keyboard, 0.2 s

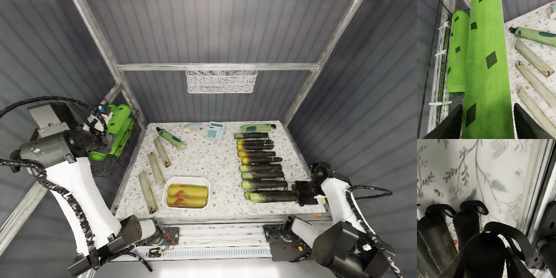R 429 712 200, -5 100 2, 0 2 -100, 41. L -395 379 322, -31 65 69, 89 46 -4, 54. Camera 795, -1 77 63, 100 1 0

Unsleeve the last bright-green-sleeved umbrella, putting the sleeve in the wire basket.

R> f17 s4 x41 L> a18 f9 w1 k1 q1 x40
